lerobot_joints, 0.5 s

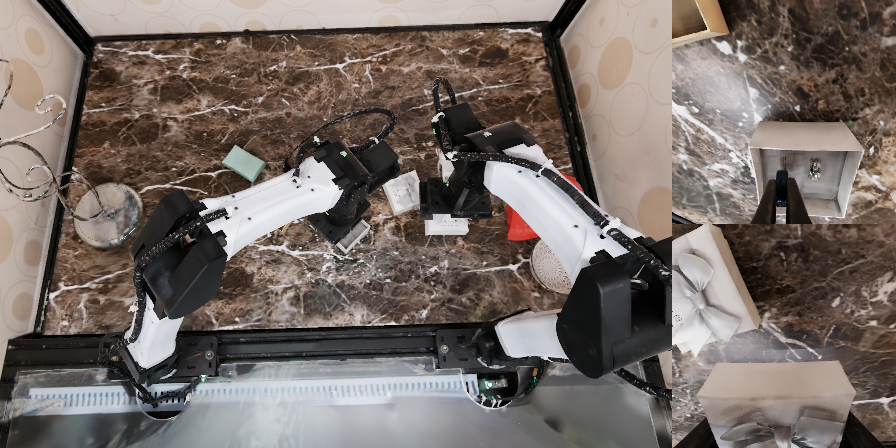R joints 17 88 61 -63 0 18, 245 -232 92, -1 0 -100, -3 -100 0, 76. L joints -56 126 99 -66 1 -99, 235 -29 52, -3 3 -100, 70 -72 -4, 7. Camera 4 -27 811, 30 0 -95, -3 -100 -1
{"right_j1.pos": 16.8, "right_j2.pos": 88.4, "right_j3.pos": 61.1, "right_j4.pos": -63.0, "right_j5.pos": 0.1, "right_j6.pos": 18.2, "right_grip.pos": 80, "left_j1.pos": -55.6, "left_j2.pos": 125.7, "left_j3.pos": 99.2, "left_j4.pos": -66.3, "left_j5.pos": 0.7, "left_j6.pos": -98.8, "left_grip.pos": 8}

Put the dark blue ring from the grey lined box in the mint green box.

{"right_j1.pos": 16.8, "right_j2.pos": 88.4, "right_j3.pos": 61.1, "right_j4.pos": -63.0, "right_j5.pos": 0.1, "right_j6.pos": 18.2, "right_grip.pos": 77, "left_j1.pos": -55.6, "left_j2.pos": 123.5, "left_j3.pos": 99.7, "left_j4.pos": -67.5, "left_j5.pos": 0.8, "left_j6.pos": -98.8, "left_grip.pos": 3}
